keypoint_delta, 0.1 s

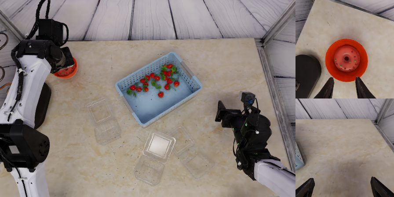R 323 668 242, 8 44 89, 100 -4 -7, 87. L -338 635 403, -30 86 40, 90 11 43, 35. Camera 761, 0 93 37, 100 0 0

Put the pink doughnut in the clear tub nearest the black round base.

L498506506494508482503506485
